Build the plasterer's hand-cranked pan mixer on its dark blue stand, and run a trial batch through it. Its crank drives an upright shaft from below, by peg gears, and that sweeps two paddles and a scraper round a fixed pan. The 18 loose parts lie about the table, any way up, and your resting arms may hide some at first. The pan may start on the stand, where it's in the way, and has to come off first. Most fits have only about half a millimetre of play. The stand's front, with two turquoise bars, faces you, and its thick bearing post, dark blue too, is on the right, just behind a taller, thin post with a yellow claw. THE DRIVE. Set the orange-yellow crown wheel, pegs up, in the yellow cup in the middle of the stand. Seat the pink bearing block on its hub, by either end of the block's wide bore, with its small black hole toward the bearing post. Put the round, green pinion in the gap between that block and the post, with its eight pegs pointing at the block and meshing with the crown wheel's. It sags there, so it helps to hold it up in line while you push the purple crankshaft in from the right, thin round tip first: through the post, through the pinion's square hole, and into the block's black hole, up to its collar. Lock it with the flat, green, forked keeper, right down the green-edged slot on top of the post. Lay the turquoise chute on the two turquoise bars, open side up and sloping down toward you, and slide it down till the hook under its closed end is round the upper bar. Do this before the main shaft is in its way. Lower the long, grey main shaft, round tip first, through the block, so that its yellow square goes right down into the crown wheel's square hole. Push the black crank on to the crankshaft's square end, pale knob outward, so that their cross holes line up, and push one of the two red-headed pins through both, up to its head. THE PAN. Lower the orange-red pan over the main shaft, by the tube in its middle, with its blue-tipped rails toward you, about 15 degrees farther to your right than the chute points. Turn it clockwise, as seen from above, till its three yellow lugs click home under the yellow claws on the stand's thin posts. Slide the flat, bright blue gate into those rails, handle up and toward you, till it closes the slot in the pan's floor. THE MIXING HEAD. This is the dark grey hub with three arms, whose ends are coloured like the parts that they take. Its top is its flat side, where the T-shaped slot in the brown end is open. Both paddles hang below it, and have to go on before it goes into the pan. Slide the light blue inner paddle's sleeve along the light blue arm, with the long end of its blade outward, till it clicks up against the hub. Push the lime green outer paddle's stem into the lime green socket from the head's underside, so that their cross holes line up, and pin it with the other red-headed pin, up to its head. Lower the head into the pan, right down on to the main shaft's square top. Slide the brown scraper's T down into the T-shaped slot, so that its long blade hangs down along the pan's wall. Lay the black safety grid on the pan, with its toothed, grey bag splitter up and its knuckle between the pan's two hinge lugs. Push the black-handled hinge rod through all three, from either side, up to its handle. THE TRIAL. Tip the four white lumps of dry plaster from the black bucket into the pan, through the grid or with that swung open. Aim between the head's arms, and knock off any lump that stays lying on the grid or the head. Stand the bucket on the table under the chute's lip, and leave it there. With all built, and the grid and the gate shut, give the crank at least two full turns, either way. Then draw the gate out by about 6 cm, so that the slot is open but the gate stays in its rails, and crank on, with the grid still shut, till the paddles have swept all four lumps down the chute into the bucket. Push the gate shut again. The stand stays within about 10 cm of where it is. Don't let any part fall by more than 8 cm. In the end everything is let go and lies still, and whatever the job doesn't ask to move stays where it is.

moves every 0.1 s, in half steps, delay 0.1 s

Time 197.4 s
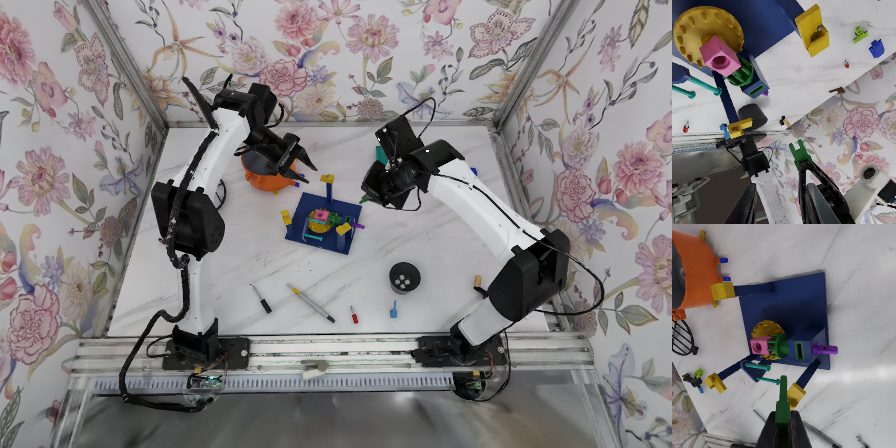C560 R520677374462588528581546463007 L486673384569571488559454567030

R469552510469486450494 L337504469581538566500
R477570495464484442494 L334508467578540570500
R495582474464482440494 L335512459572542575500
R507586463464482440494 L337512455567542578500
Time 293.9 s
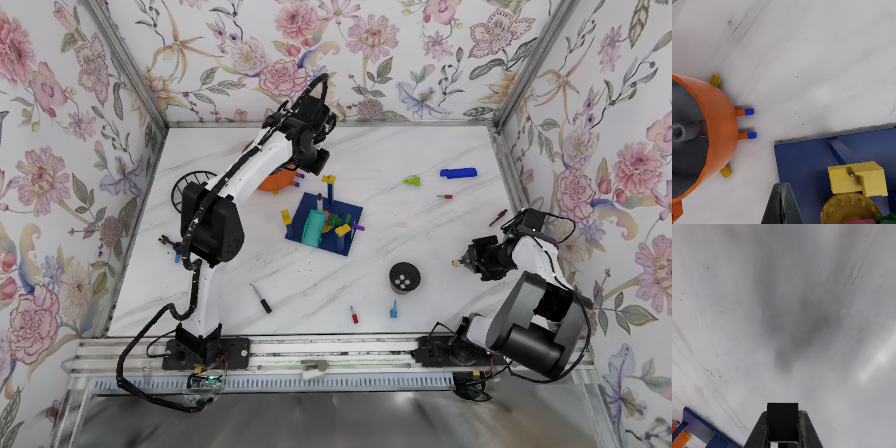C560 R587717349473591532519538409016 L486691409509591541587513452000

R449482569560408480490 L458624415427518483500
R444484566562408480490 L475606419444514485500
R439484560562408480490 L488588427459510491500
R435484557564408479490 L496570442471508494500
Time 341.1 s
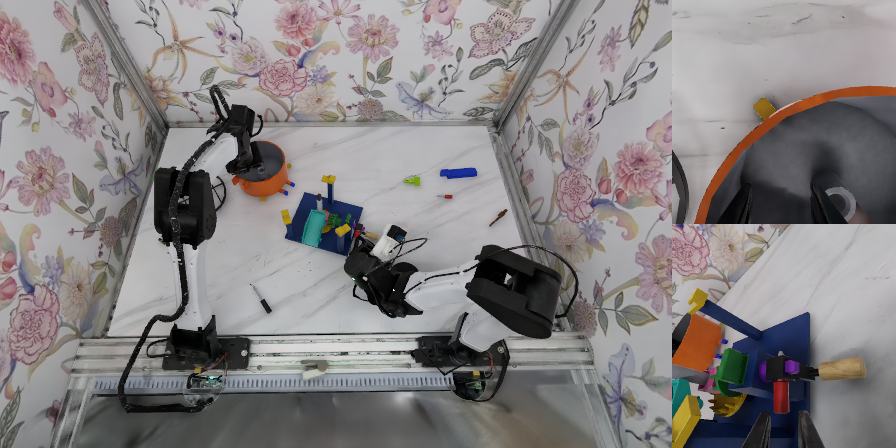C560 R519709361486541590575564482018 L435714426486591540593498537037

L497510494
L497510492
L497508494
L499504496
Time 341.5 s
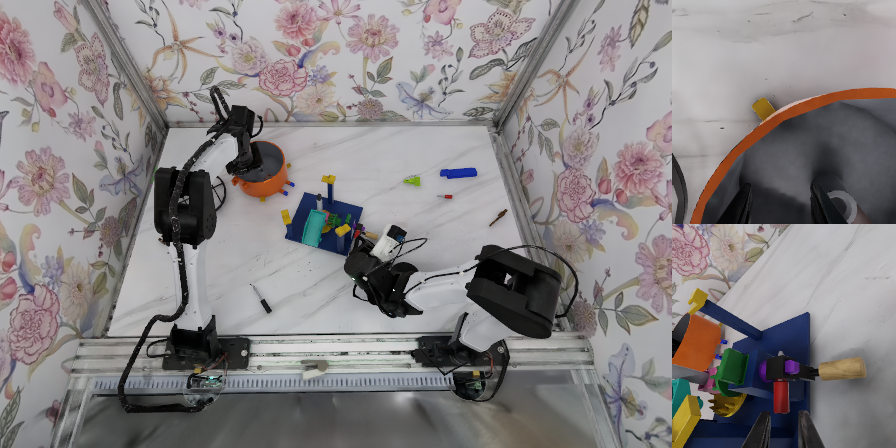C560 R519709361486541590575564482018 L435715426486591539593498537037

hold
hold
hold
hold
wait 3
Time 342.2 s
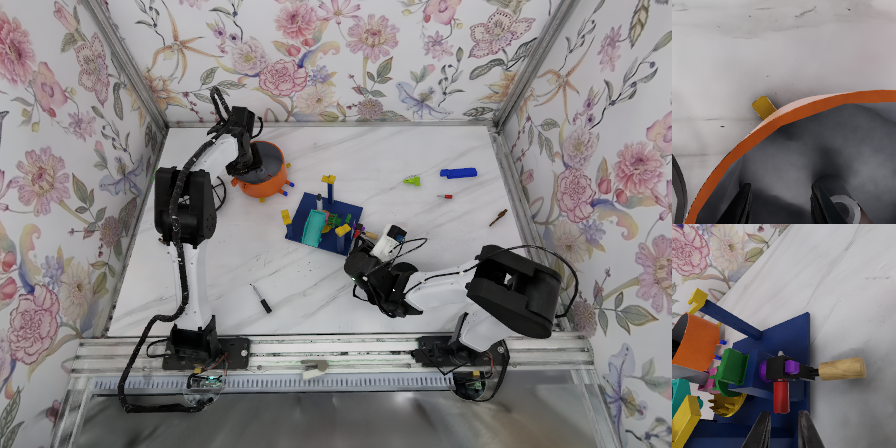C560 R519709361486541590575564482018 L434716425486591539593499537037

hold
L500496500
L500496502
L500496502
L500496502500500500463
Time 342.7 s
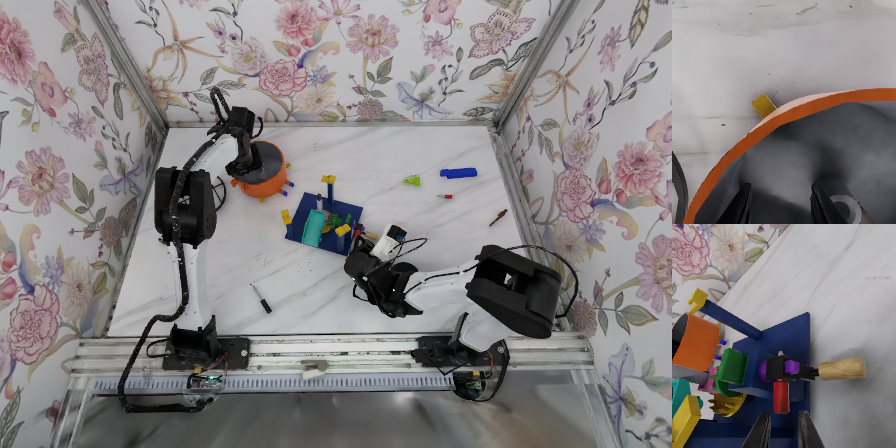C560 R519709361486541590575564482018 L434716425486591538593499537037

L500496502500500500463
L501496504502500500484
L501492508
L501490510
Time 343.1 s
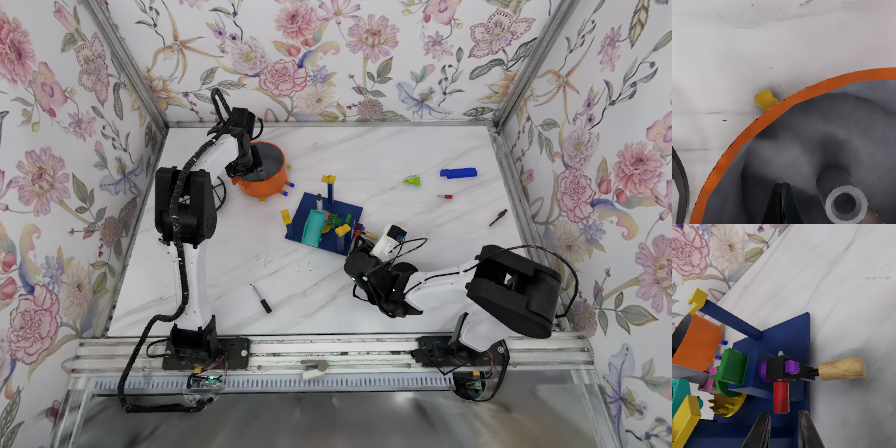C560 R519709361486541590575564482018 L434717424486592536593500537000

L501490510
L501490510
L501490508
L501490508
L501492506
L501492504
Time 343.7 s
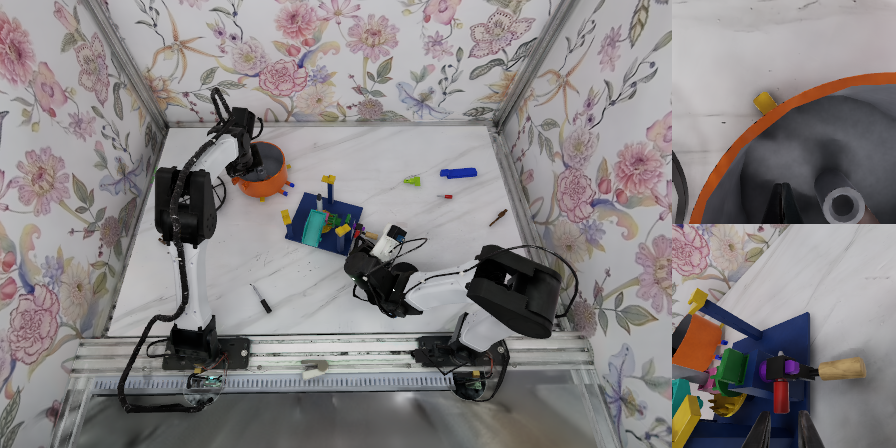C560 R519709361486541590575564482018 L434717425486592537593499537000

L500494502
L500494502
L500494500
L500494500
L500496500
L500494500
L500494500
L500496500
L500496500
L500496500
L500496500
L500496500
L500496500
L500496500
L500496500
L500496500
L500496500
hold
L500496500
hold
L500496500500500500525
L500496500500500500525
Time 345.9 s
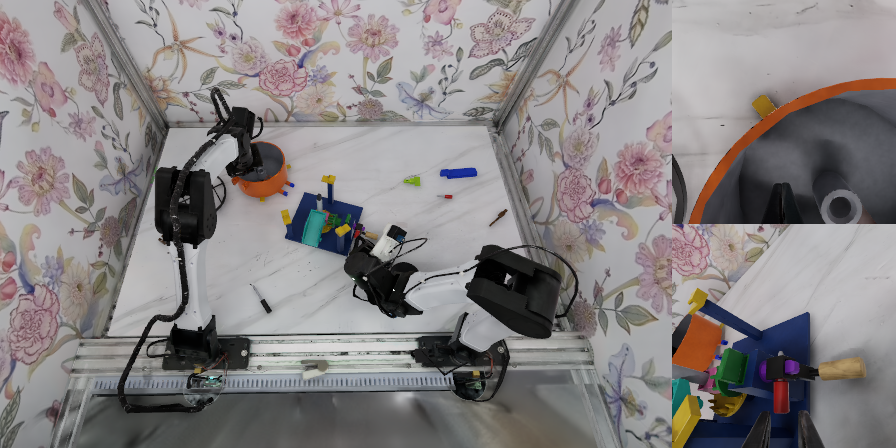C560 R519709361486541590575564482018 L434716425486591538593499537003

L500496500500500500518
hold
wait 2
L505488491
L510474485
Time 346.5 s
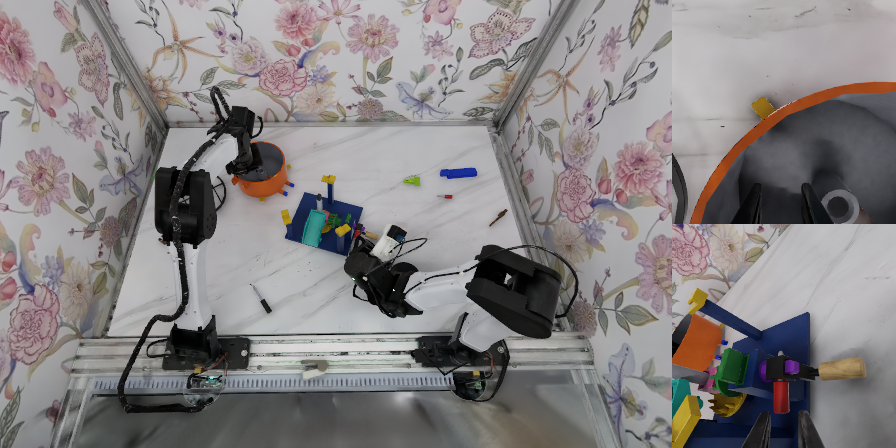C560 R519709361486541590575564482018 L434716425486591538593499537025

L512460480
L513454478
L511462478
L514472480
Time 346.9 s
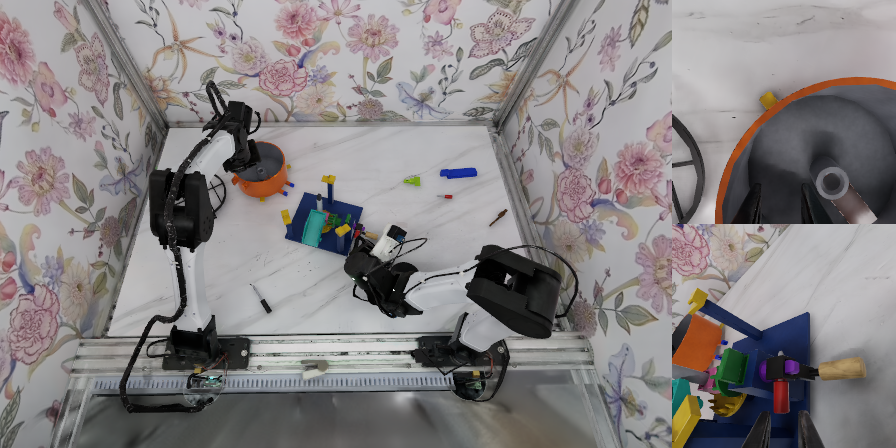C560 R519709361486541590575564482018 L434709423486591539593498537025

L512490484
L509500489
L507506493
L507506495
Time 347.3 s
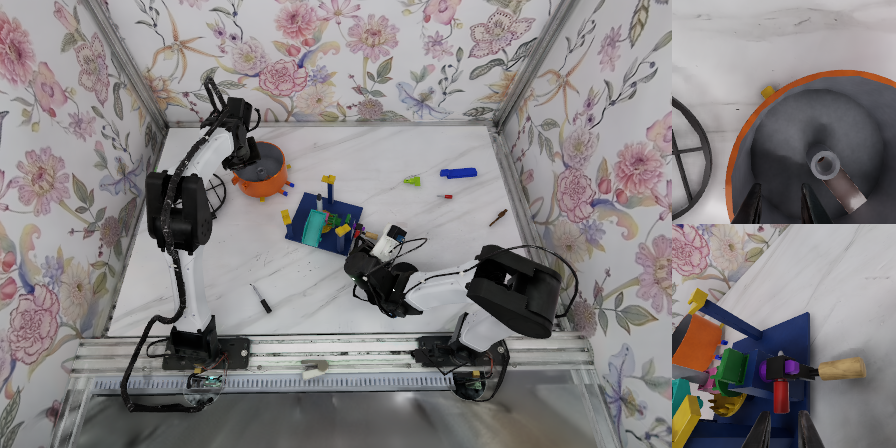C560 R519709361486541590575564482018 L435706421486591539593498537025

L508506497
L508506499
L506506499
L504506499
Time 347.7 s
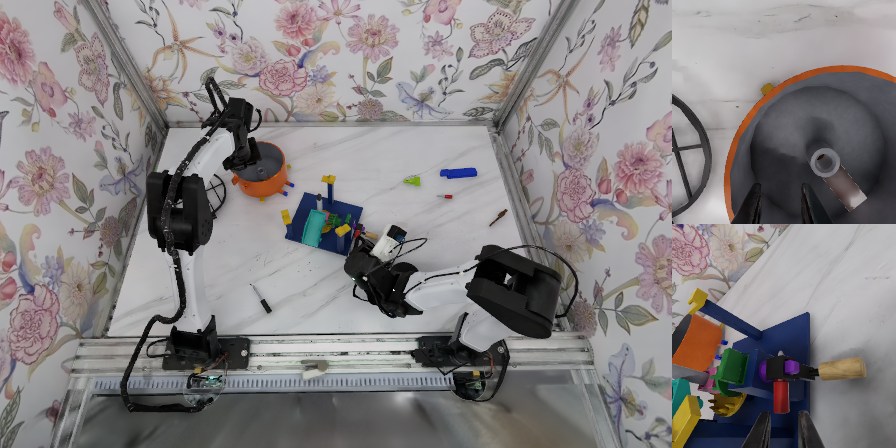C560 R519709361486541590575564482018 L436706421486591539593498537025

L500506500
L500506500
L500506500
L500506500
L500506500
L500506500
L500506500
L500504500
L500504500
L500506500
L500504500
L500504500
L500504500
L500504500
L500504500
L500504500
L500504500
L489490493498504500500
L478478487498506502500
L465478476496512503500
L452478470498518502500
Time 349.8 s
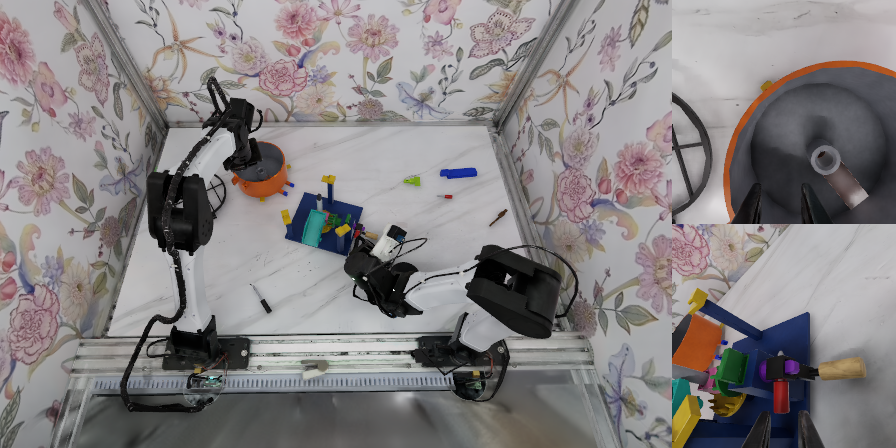C560 R519709361486541590575564482018 L435706420485591538593500536025

L454486472500518500500
L467494478502516500500
L491492495506514497500
L502490500506510497500
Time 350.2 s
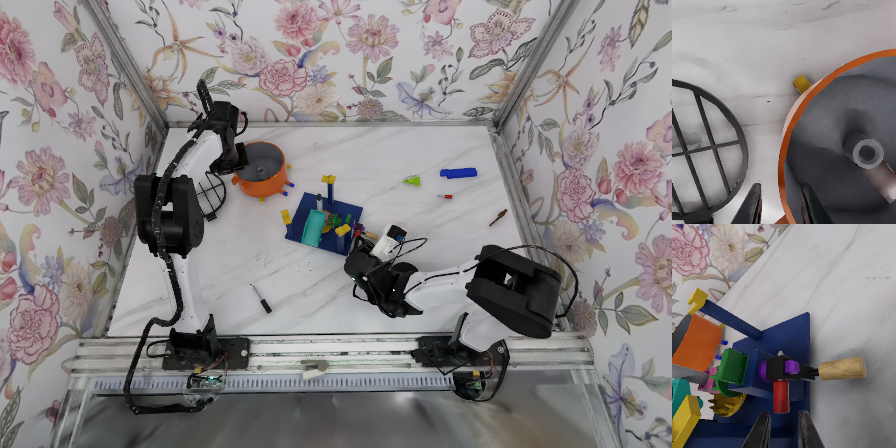C560 R519709361486541590575564482018 L428707417485592535595503531025

L506484501507508495500
L506484499505506495500
L504484499505506495500
L504484497505504495500
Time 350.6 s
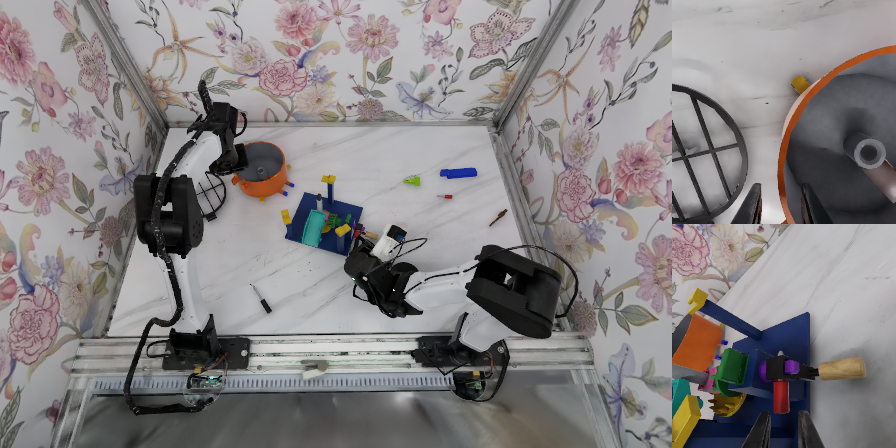C560 R519709361486541590575564482018 L428707417486592536596503529025

L504484497506504497500
L502486500
L500490502
hold
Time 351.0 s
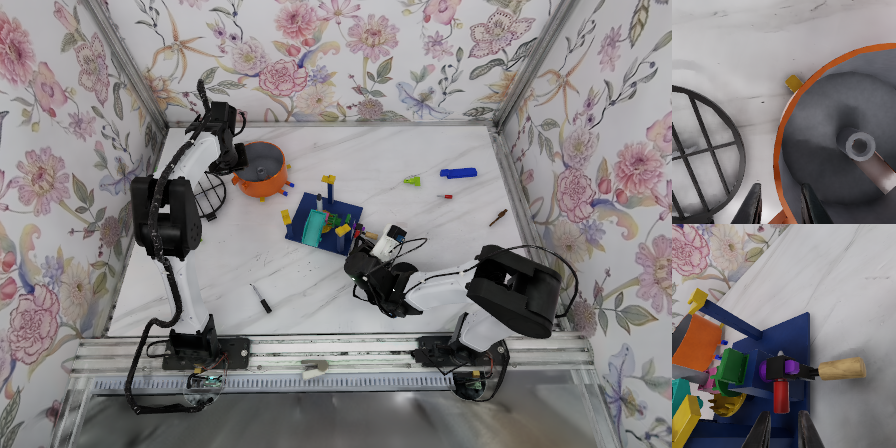C560 R519709361486541590575564482018 L429705417489592538596501527025

L498504498
L498506498
L498504498
hold
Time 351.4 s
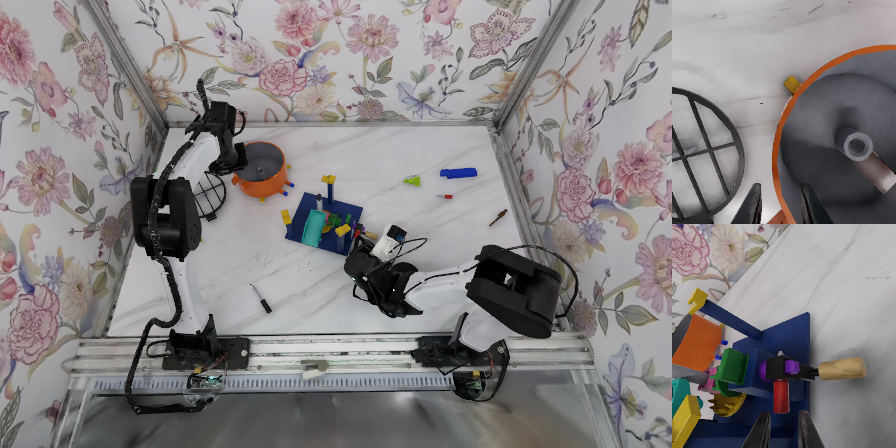C560 R519709361486541590575564482018 L429705417489592538596501527025

hold
L491510505500498500512
L483520510500498500512
L482532516500498500507
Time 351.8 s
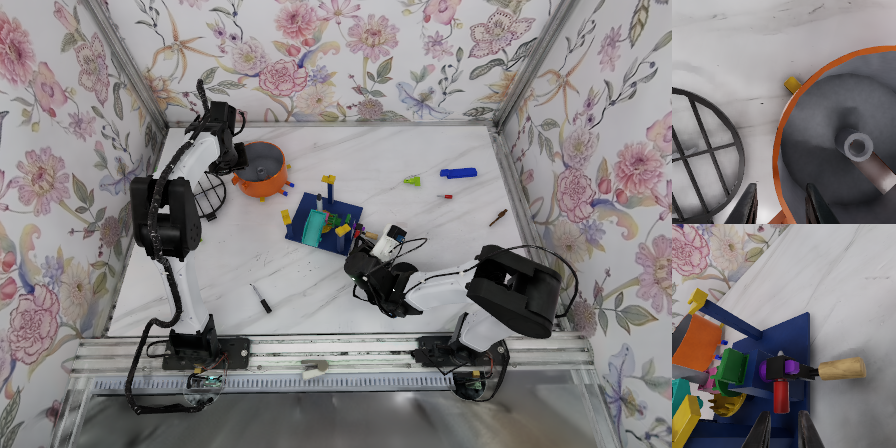C560 R519709361486541590575564482018 L428705417489591539596500527033

L486542518
L492554519
L496568519494502499500
L498570514492502499500
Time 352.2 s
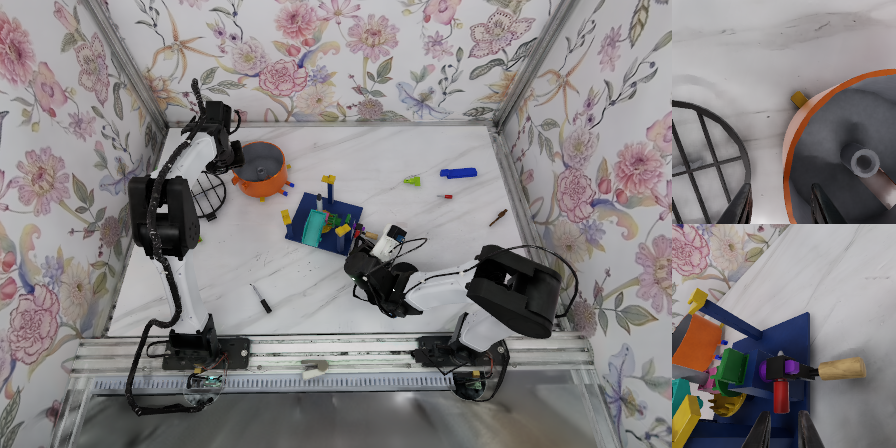C560 R519709361486541590575564482018 L426706420488590542596499528037

L498566512492502499500
L499552508494500501500
L501542504
L500538502
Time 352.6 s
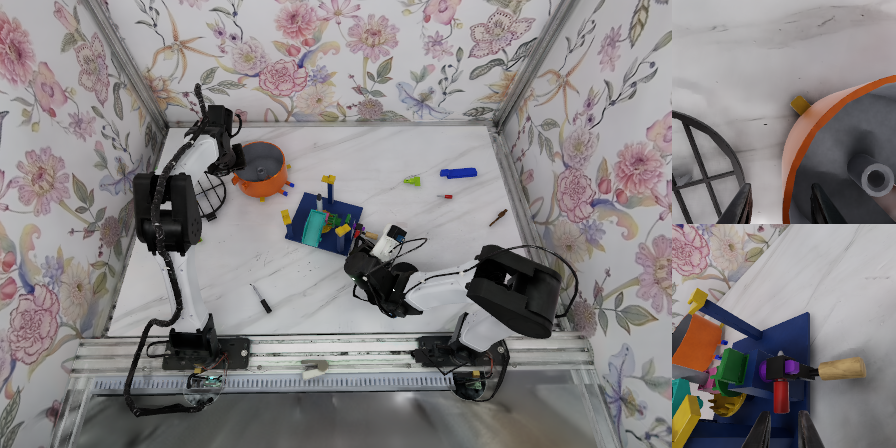C560 R519709361486541590575564482018 L426710421489590541596499527037

L500536500494500501500
L500534500492500501500
L500536498492500501500
L500532498492500501500
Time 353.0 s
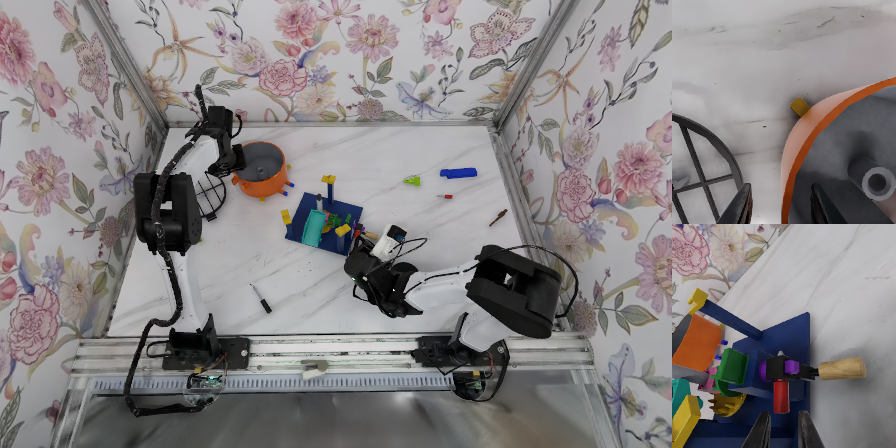C560 R519709361486541590575564482018 L426712422489591541596499527037

L500518500
hold
L500496502
L500494502
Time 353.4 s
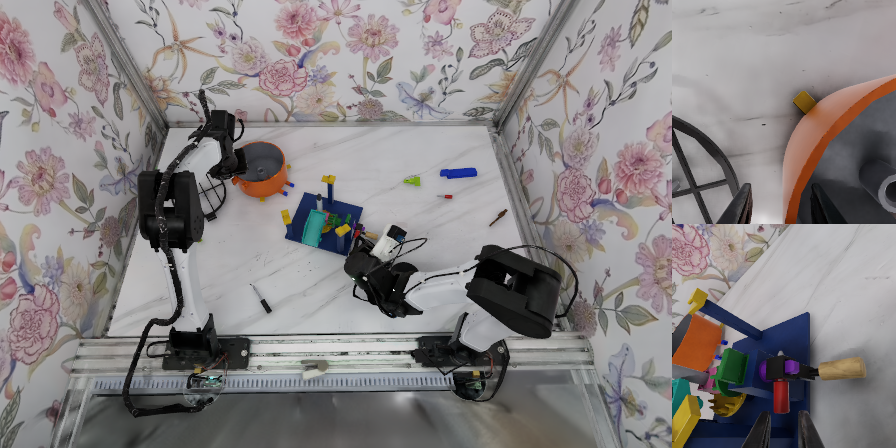C560 R519709361486541590575564482018 L426715421489592538596500527037

L500494502
L500494502
L500494502
L500494502
L500494502
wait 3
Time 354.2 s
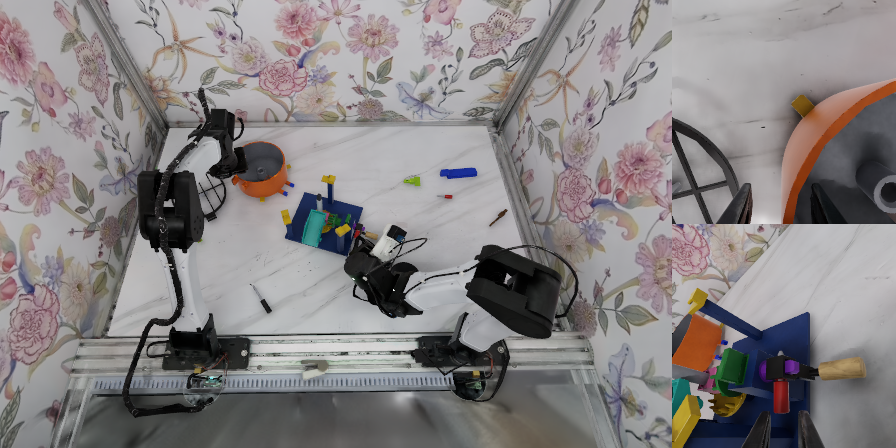C560 R519709361486541590575564482018 L426715422489591539596500527037

hold
hold
L498500498500500500463
L498500500500500500463
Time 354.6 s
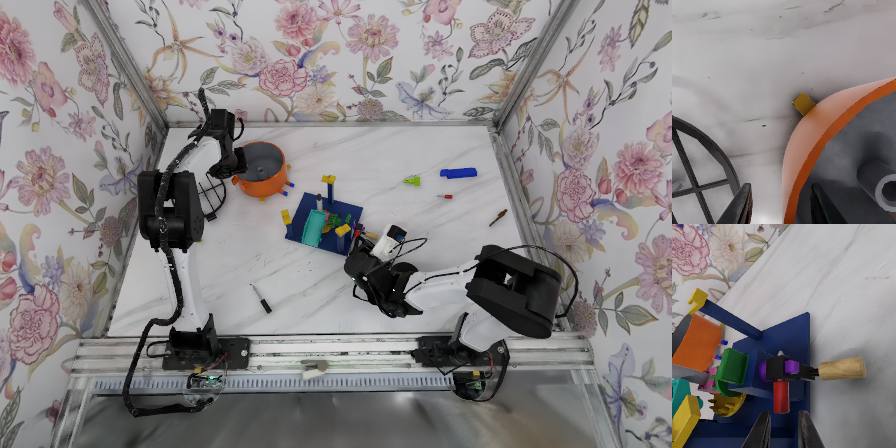C560 R519709361486541590575564482018 L425715421489592538596500528026

L500500500500500500484
L502500500502500498495
L502500500502500498495
L502500500502500498495
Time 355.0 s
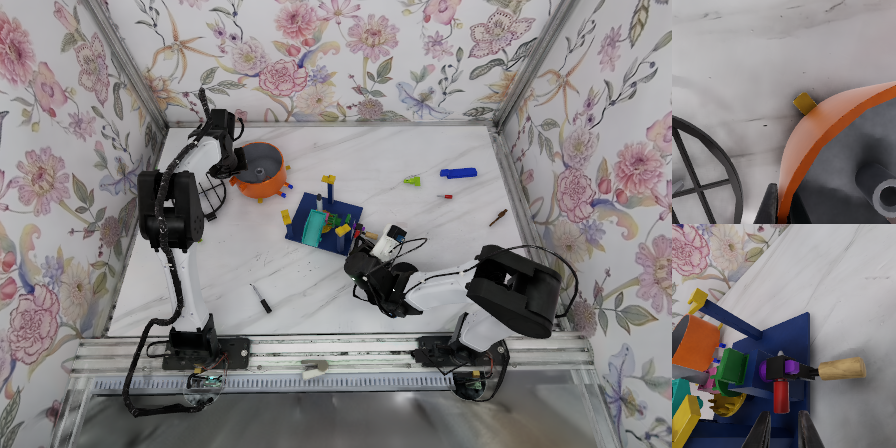C560 R519709361486541590575564482018 L425715421488592538596501527006

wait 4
L502484500
L502466500
L504442497500508498495
L507420495498516498495
L532386486496536497495
L556362479496552497495
L579350459495568495495
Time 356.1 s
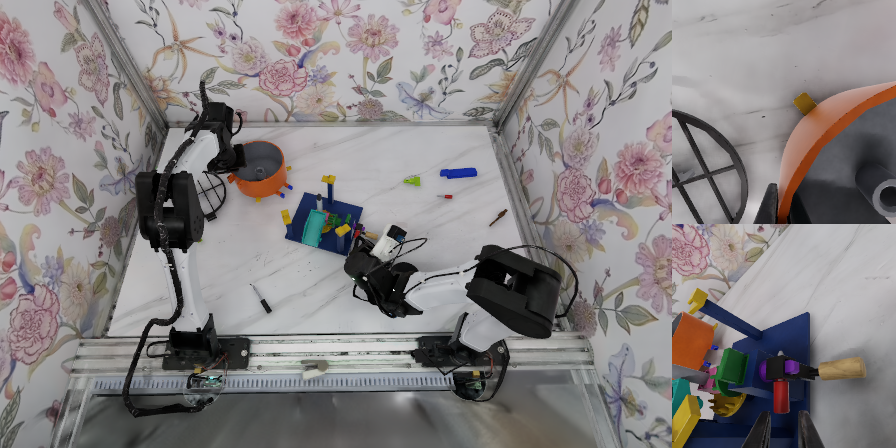C560 R519709361486541590575564482018 L427709420491593535598502519006

L597344443495576495495
L616346430497580492495
L621350425499582492495
L625362423503578492495
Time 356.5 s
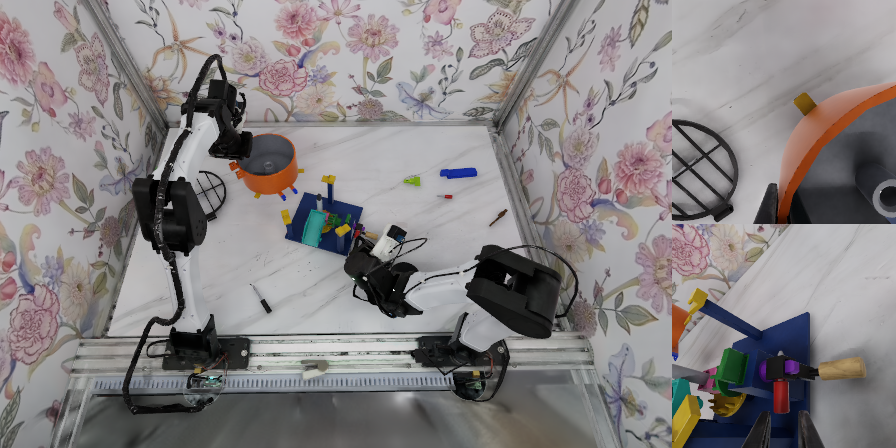C560 R519709361486541590575564482018 L440691416505594533599500485006

L623370423505576493495
L629382426509570493495
L636390430513568492495
L630420432511560494495
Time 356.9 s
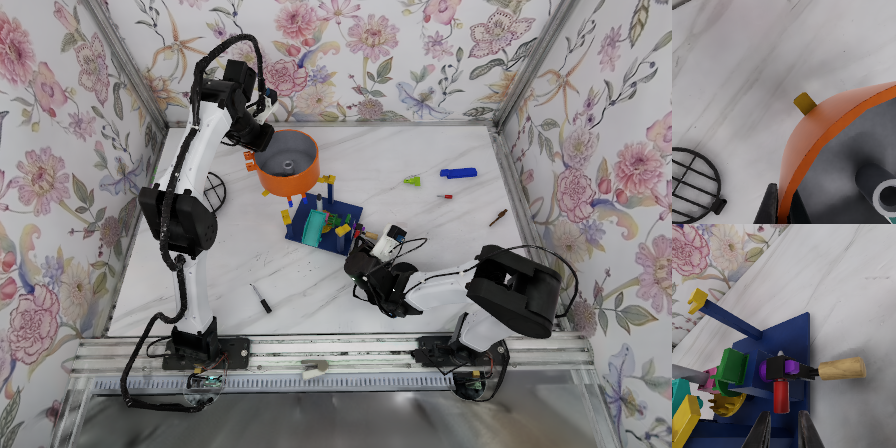C560 R519709361486541590575564482018 L459674409518593533587500451006

L624446433509554495495
L591480440502540498495
L561498445500530498495
L528504456498518498495
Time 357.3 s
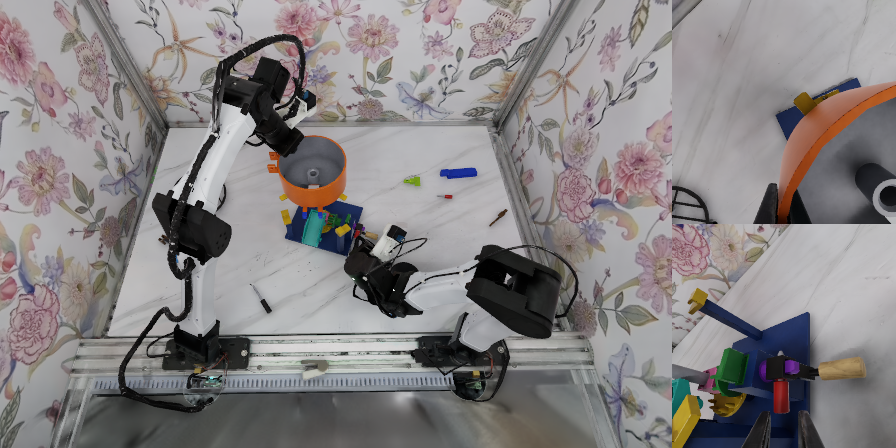C560 R519709361486541590575564482018 L478669400526592529571502430006

L510494466501510496495
L506470485509506491495
L507464491511504492495
L507464495509504493495
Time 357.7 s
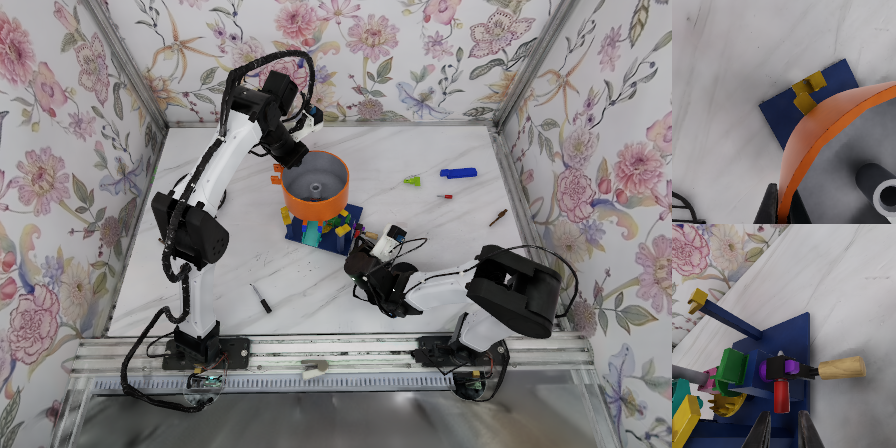C560 R519709361486541590575564482018 L480674396526594524568500427006

L507464495509504493495
L505466493507502493495
L507466493507504493495
L507466493507502493495
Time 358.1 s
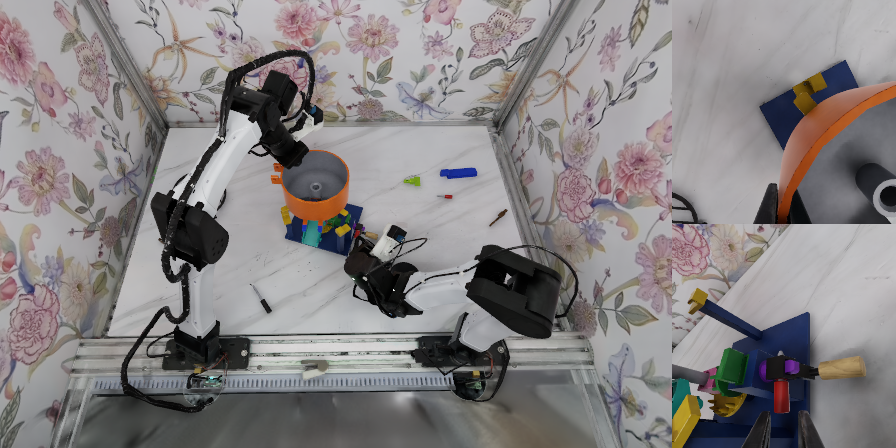C560 R519709361486541590575564482018 L480674396526593524568500427006

L505472495507502493495
L504480497505502495495
L504490499
L504502501
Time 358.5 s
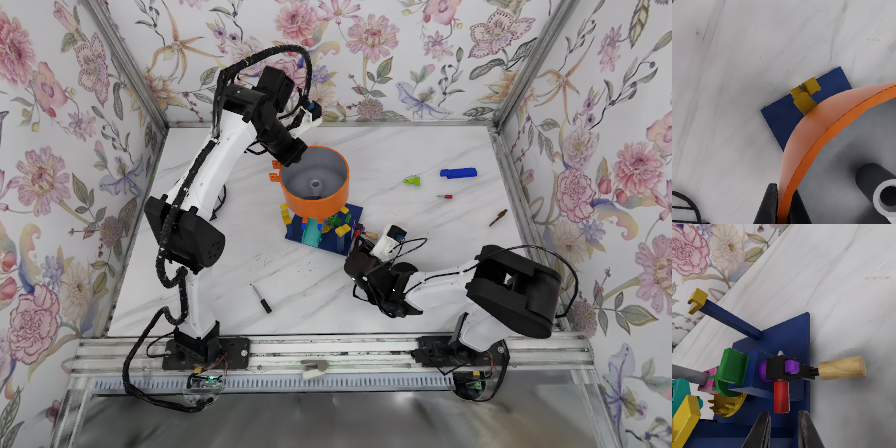C560 R519709361486541590575564482018 L480669395529592528567501426006

L503506504
L503506504
L503512506
L503518506
L503522506
L504526501
